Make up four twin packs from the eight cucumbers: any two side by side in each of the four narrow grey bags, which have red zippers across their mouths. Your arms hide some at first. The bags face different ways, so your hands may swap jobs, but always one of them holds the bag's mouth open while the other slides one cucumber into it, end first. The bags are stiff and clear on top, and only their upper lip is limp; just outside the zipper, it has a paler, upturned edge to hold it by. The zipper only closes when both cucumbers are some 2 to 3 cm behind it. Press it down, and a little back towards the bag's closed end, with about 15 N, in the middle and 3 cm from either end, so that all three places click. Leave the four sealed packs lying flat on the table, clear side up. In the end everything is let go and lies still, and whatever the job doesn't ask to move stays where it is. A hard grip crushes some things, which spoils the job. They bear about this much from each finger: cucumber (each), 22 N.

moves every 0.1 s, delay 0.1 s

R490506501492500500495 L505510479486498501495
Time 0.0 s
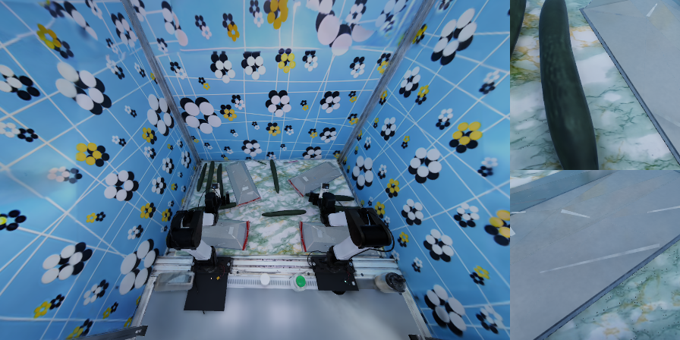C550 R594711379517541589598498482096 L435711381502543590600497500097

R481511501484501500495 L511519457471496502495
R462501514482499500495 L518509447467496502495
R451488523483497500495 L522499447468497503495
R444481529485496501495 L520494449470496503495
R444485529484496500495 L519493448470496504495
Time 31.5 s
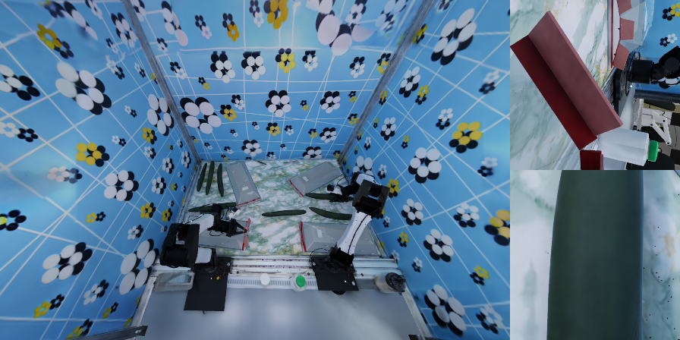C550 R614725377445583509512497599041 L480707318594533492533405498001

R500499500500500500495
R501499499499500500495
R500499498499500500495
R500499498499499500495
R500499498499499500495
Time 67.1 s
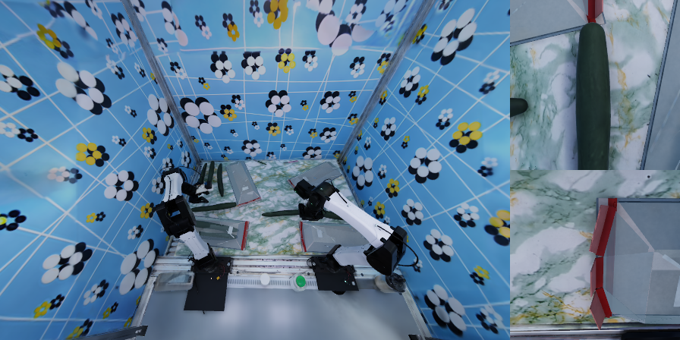C550 R556689325499600503600501494029 L424692360555583508514500401055

R487558496506502506500 L499555517508501495500
R486567491506502507500 L499567517508501494500
R488558493505501506500 L499566514505500494500
R488546499505501505500 L499560511503500495500
R491533504504501504500 L497546511504500498500
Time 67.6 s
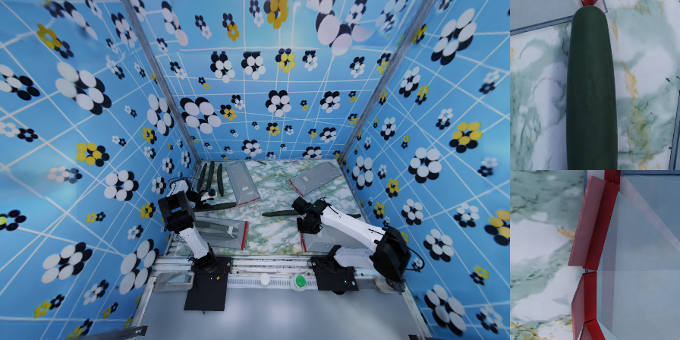C550 R557712318500600501600500495029 L426713361562578508513499401055

R496531501501501501500 L497538509503499499500
R498522500 L500534503501499499500
R497512502 L502533499499500499500
R494503504502500502495 L501525498498499499495
R495501503502500502495 L499517499499499500495
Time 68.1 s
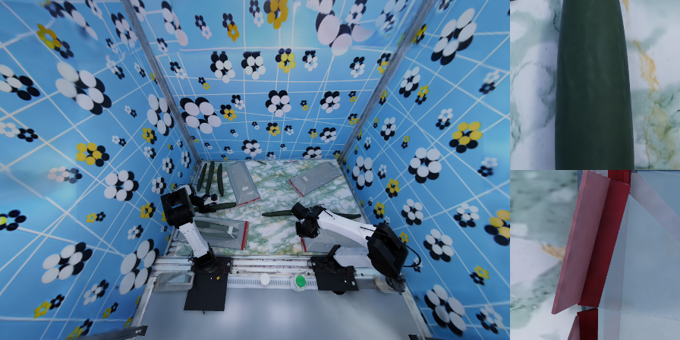C550 R557719318499600502600501494026 L427725361564577508513499401052

R497502502501500501495 L498509501500499500495
R497502501501500501495 L499507500500499500495
R498501501500500500495 L499507499499499500495
R499501500500500500495 L499507499499499500495
R500501500500501500495 L499506499499499499495
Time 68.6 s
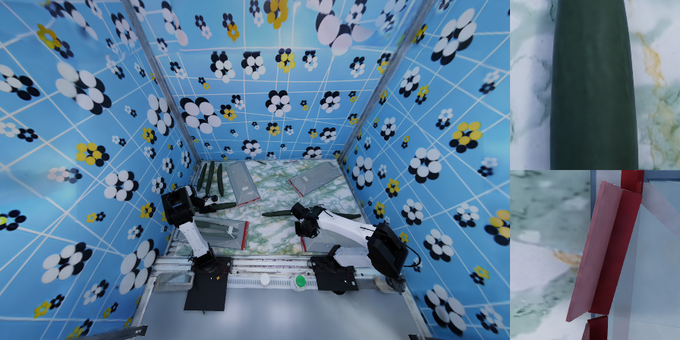C550 R556719318498600503600502495017 L427726361563577508513500401044

R500500500500501500495 L500505499499499499495
R500500500500500500495 L500503499499500500495
R500500499499500500495 L501501499499500500495
R500500499499500500495 L500500498499500500495
R500500499500500500495 L500501497498500500495
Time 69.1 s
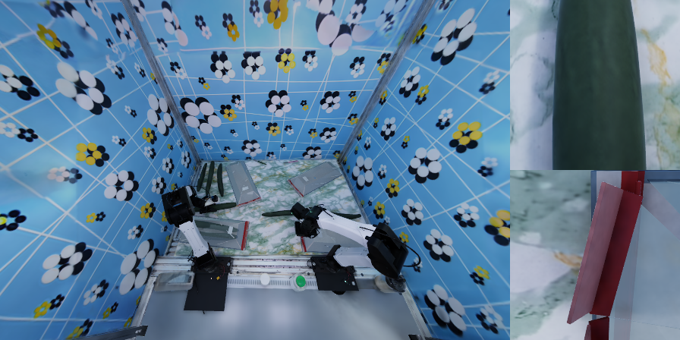C550 R556719318498600502600502494007 L427727362564577509513501401037

R501500500500500499495 L500501497498500500495
L500501497498500500495
L500500497498500500495
L500500497498500500507
L501501497
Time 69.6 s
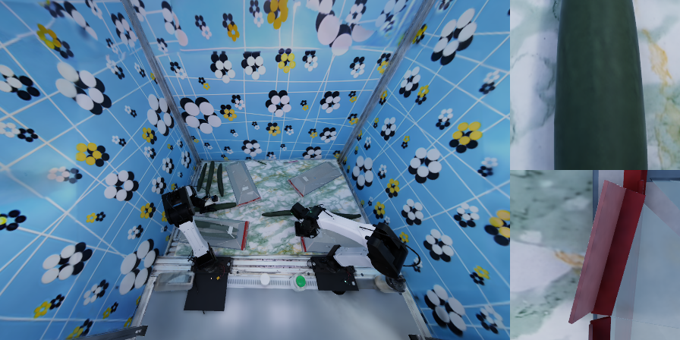C550 R556719318498600502600502494001 L427727362564577509513501401035

R494496498499497511500 L503485492495500499500
R488491497499493523500 L505470487492500497500
R487486496500492531500 L505454488494500498500
R486483496501492534500 L501440498
R487482496502492533500 L497437509507500502500
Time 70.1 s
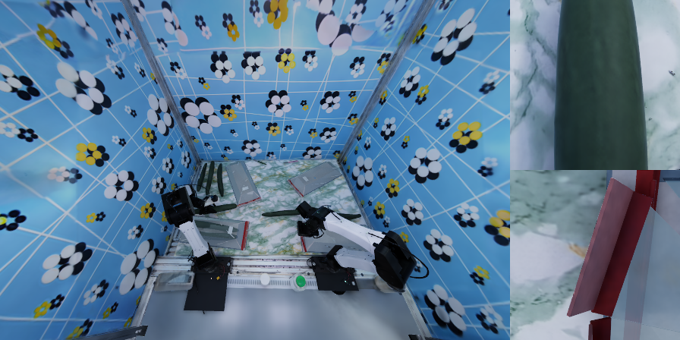C550 R556717317474596503596526495001 L428718358566575501513490401035

R488483495503491533500 L495440515511500504500
R489483496504491533500 L497458512510500503500
R490482496505491533500 L499473508507500502500
R490481497506491532500 L499482505506500501500
R491479496507491532500 L499484507506500501500
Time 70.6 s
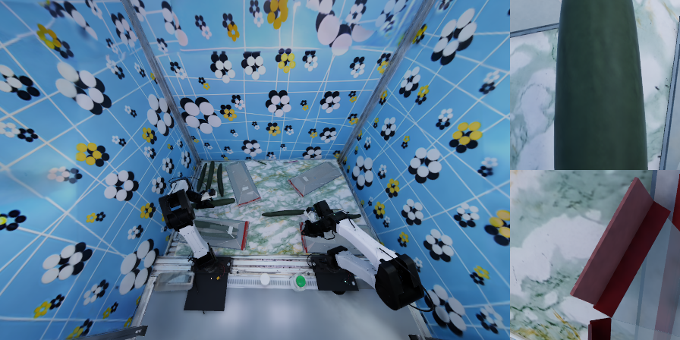C550 R556713317443582504582557495001 L427709359565576503513493401035

R492479496509491532500 L498484508507500502500
R493478496510491533500 L498484509508500502500
R497484499506495530500 L498486509507500502500
R501489502503500526500 L499488507506500501500
R499490502504500519500 L500494505504500500500
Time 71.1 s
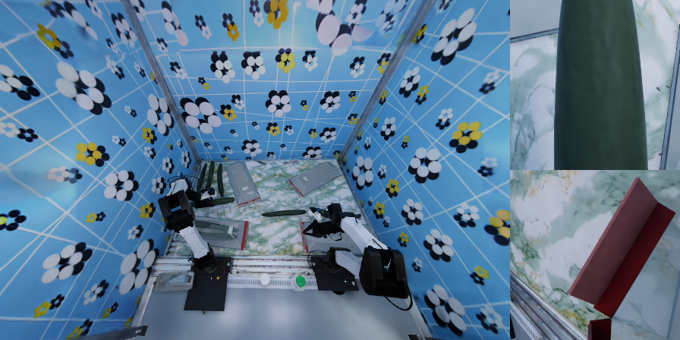C550 R559712318421562505561579494001 L427706361563577507513498401035

R496489500505499513500 L500498502
R493488498506498509500
R494489499504499507500
R494491499503500506500
R495491499503500506500
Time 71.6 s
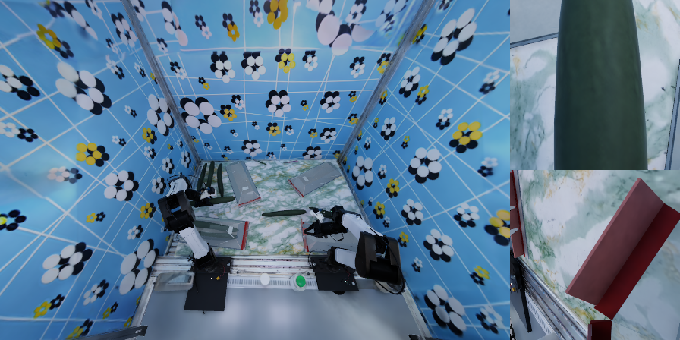C550 R559711318419558505558582497001 L427705361563577507513498401035

R496492500502500505500
R497494500502500504500
R498496501
R499498502
hold
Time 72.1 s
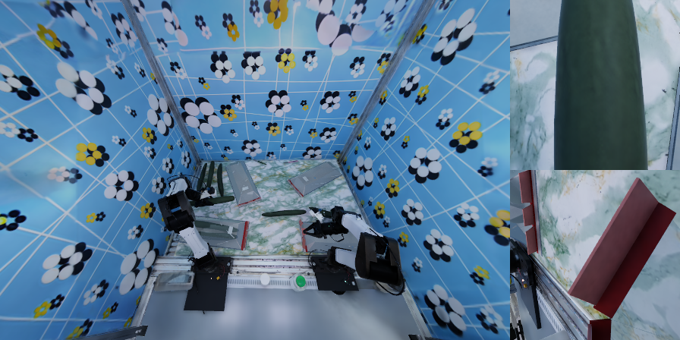C550 R557709317416554506554584499001 L427705361564577507513499401035

hold
hold
hold
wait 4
L516501497500497501500
L531502494500495503500
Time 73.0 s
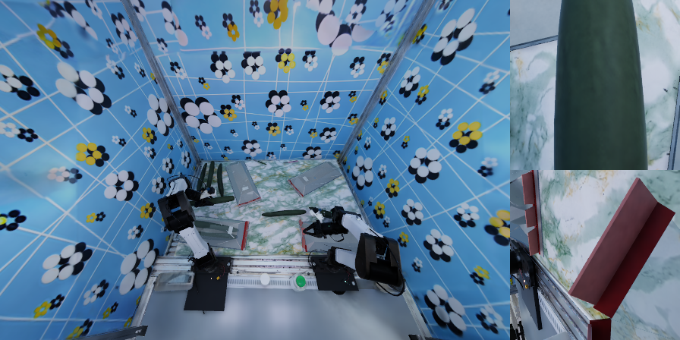C550 R557709318416553506553585499001 L427706361563577508514500401035

L555500484500494503500
L571495480500494504500
L578495477501493503500
L578496478500492503500
L577499480501491503500
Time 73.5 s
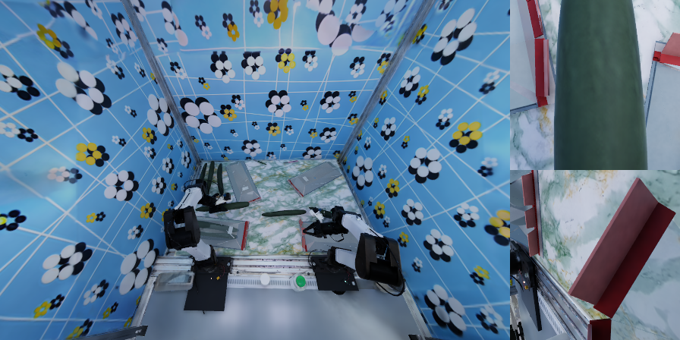C550 R557709318416553507553584499001 L456704348561579507512500401035

L577501482501490503500
L578502482502489503500
L579501483503489502500
L581499484504490500500
L584497485506492498500
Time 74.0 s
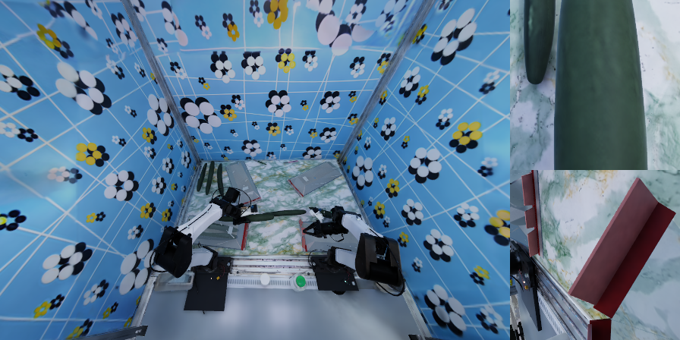C550 R557709318416553507553584499001 L493705329558582501505497400035

L573506492507494497500
L563516499507495496500
L548524510507494496500
L538528515507493496500
L536523514506494496500
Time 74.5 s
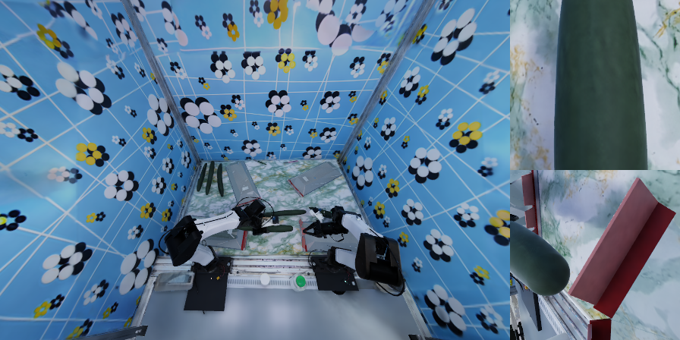C550 R557709318416553507553584499001 L511714322556583498503496400035

L539517511505494497500
L548505511506495495500
L557496513507495493500
L565489517508495489500
L567488519509495487500
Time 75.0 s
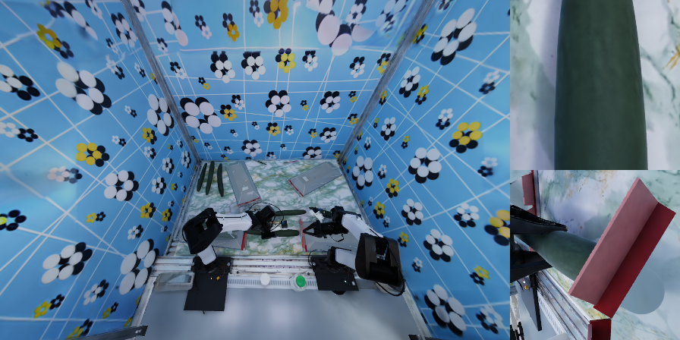C550 R557709318416553507554584499001 L525722320555583497503494400035

L564493518508495487500
L563496516507495487500
L560498515507496487500
L558498514506496488500
L542497513506496490500
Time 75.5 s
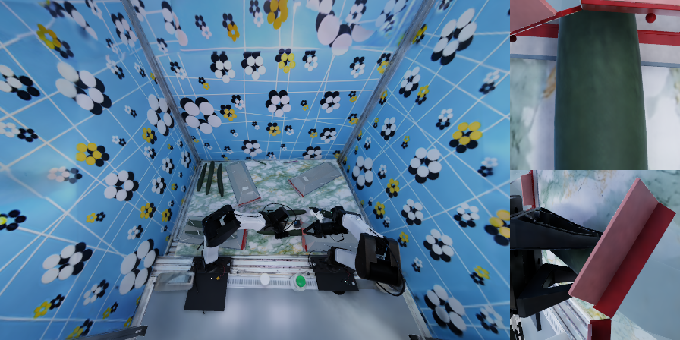C550 R557709318416554506554584499001 L543725322561579497502495400035

L526498511506496494500
L515498510506496496516
L513497510505496496516
L513497509505496496510
L513497509505496496500
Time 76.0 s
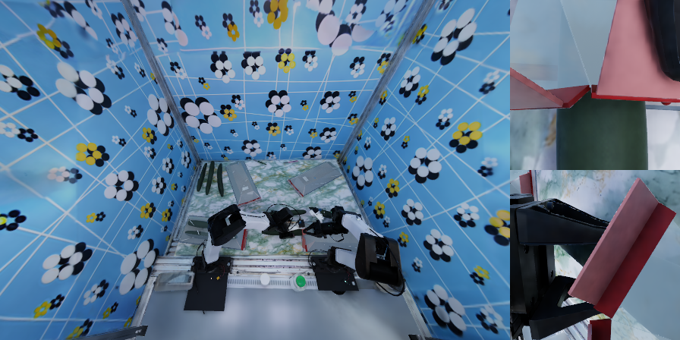C550 R557709318416554506554584499001 L545725322562578498502495400050

L513498509505497496500
L512498509505497496500
L495491505504500498500
L475484500501503501500
L450475497501506500509
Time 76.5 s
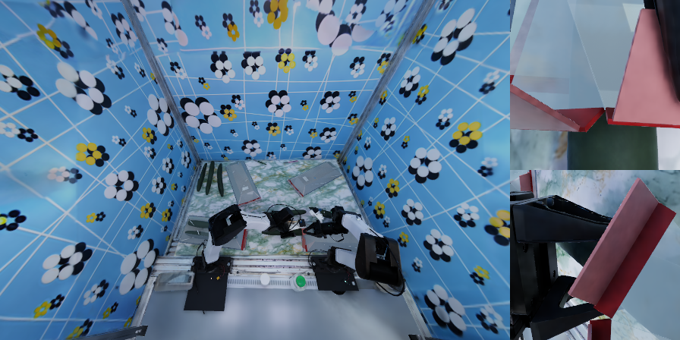C550 R557709318416554506554584499001 L545725323564577500503498400050

L432465496501509497509
L419472495501511494505
L416485492500512494500
L413501487499513496500
L413507484498512498500
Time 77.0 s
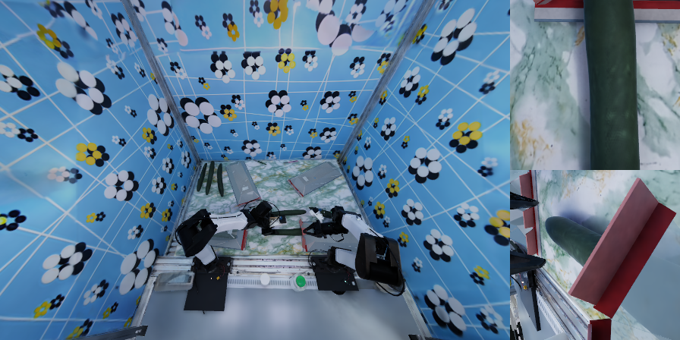C550 R557709318416554506554584499001 L512715325568573498498500400059

L427505490498507498500
L441502496499502498500
L466502493499503498500
L483504487498505499500
L493504485497506499500
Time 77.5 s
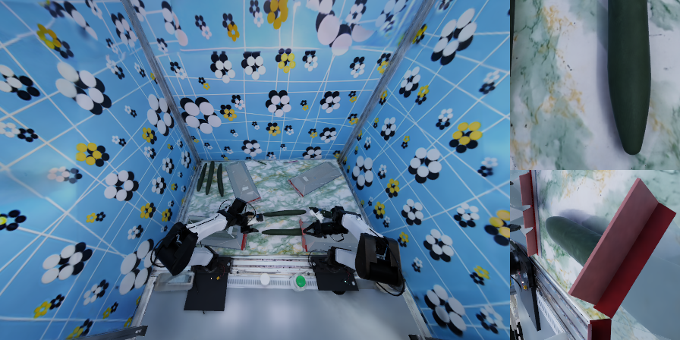C550 R557709318416554506554584499001 L494715327569572501500501400059

L496503485497505499500
L496503487497503500500
L496503487497503500500
L496502489497502500500
L498501493
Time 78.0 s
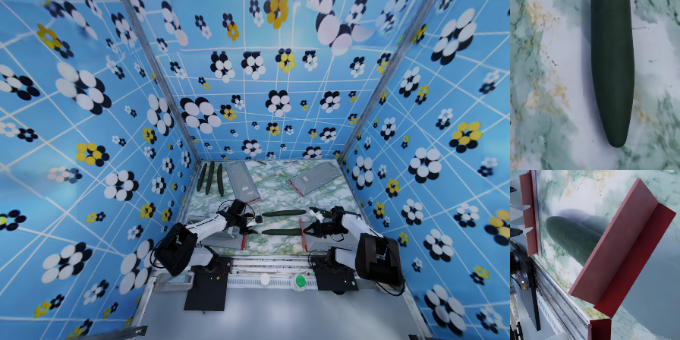C550 R557709318416554506554584499001 L493716325569572498497499400059

L499500497
hold
hold
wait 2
L513503505502498498500
L527506509504496496500
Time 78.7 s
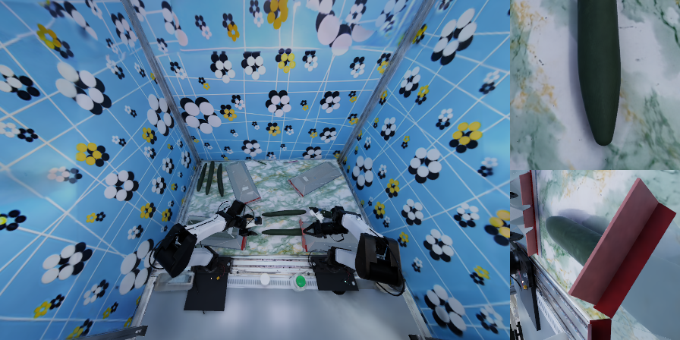C550 R557709318416554506554584499001 L495716323570571496496499400059

L532513508504496496495
L530519508504496498495
L520523505502496500495
L514526502500498502500
L508518504500497502495
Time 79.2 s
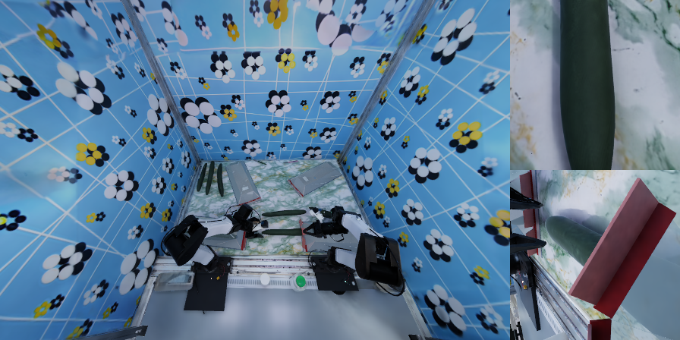C550 R557709318416554506554584499001 L502725321570571493494497400052

L506510506501497501495
L504502508503497500495
L503502507503497500495
L502503505502497501495
L502503505501498501495
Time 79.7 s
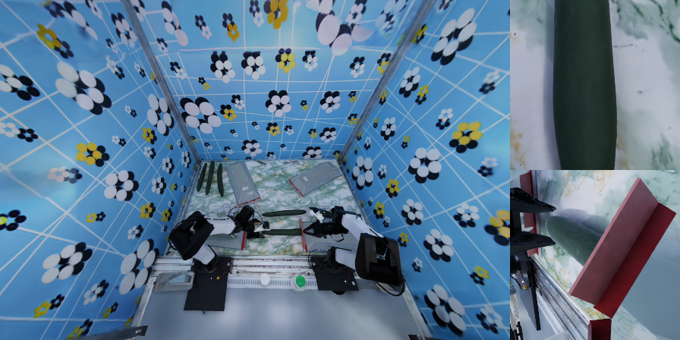C550 R557709318416554506554584499001 L503726321570571495495498400043

L501503504501498501495
L501502504501499501495
L501500503501499500495
L501500502500500500495
L501499501500500500495
